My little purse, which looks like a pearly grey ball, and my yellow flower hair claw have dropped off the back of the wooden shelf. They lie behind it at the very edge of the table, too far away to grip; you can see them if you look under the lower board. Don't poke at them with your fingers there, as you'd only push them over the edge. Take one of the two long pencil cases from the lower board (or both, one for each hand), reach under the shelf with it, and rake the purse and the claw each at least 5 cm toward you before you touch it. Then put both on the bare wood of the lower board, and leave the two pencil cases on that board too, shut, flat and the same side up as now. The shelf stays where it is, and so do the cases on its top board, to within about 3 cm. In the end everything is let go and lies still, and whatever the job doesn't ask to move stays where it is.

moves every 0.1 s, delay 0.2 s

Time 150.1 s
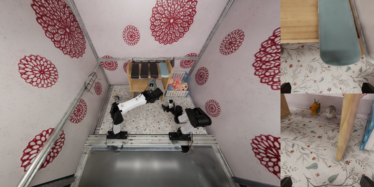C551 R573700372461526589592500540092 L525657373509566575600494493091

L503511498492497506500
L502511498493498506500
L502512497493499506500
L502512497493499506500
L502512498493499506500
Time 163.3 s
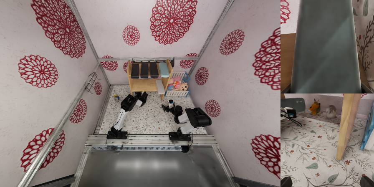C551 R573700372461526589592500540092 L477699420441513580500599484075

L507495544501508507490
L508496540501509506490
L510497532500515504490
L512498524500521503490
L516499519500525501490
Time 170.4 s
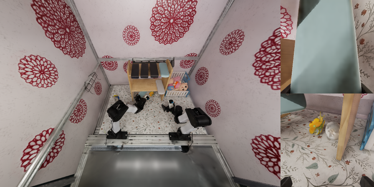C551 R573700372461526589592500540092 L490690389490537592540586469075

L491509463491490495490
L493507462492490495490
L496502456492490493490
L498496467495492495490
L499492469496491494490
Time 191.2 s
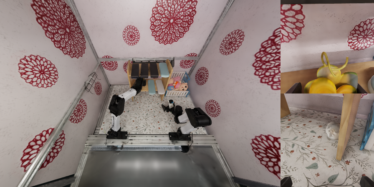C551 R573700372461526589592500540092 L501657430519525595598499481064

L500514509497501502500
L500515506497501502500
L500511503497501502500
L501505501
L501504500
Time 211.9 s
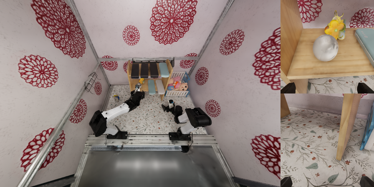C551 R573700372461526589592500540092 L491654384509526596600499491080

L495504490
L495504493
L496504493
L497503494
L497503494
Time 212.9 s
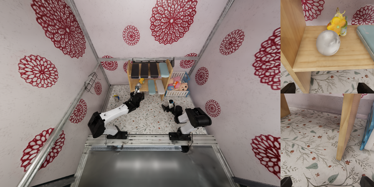C551 R573700372461526589592500540092 L490655380507528596600501493080

hold
hold
hold
hold
hold
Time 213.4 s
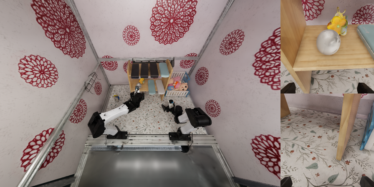C551 R573700372461526589592500540092 L490655380507528596600501493080

hold
hold
hold
hold
hold
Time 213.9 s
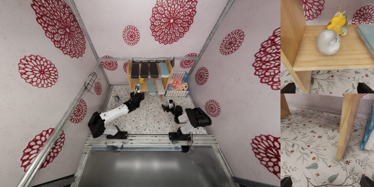C551 R573700372461526589592500540092 L490655380507528596600501493080

hold
hold
hold
hold
hold
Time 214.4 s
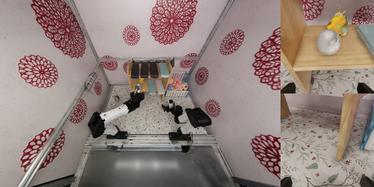C551 R573700372461526589592500540092 L490655380507528596600501493080

done
